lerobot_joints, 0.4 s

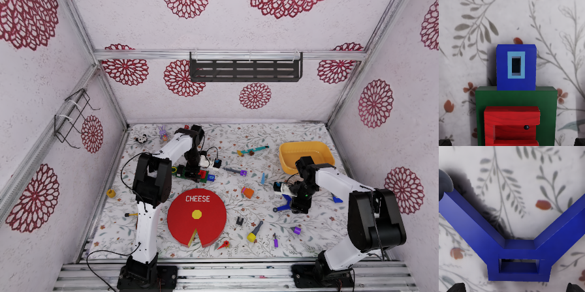R joints 5 93 54 -51 -4 -63, 262 -267 34, 1 5 -100, 93 -36 -1, 73. L joints -18 130 106 -65 9 82, 414 145 41, -2 -16 -99, -98 18 -1, 87. Camera -129 61 885, 64 -1 -77, -1 -100 0
{"right_j1.pos": 5.4, "right_j2.pos": 92.9, "right_j3.pos": 54.2, "right_j4.pos": -51.2, "right_j5.pos": -3.7, "right_j6.pos": -63.0, "right_grip.pos": 84, "left_j1.pos": -17.6, "left_j2.pos": 129.8, "left_j3.pos": 106.2, "left_j4.pos": -65.3, "left_j5.pos": 9.3, "left_j6.pos": 82.1, "left_grip.pos": 100}

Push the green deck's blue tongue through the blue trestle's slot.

{"right_j1.pos": 5.9, "right_j2.pos": 94.4, "right_j3.pos": 52.3, "right_j4.pos": -46.4, "right_j5.pos": -3.6, "right_j6.pos": -62.3, "right_grip.pos": 83, "left_j1.pos": -18.1, "left_j2.pos": 130.9, "left_j3.pos": 103.4, "left_j4.pos": -61.3, "left_j5.pos": 9.1, "left_j6.pos": 81.2, "left_grip.pos": 100}
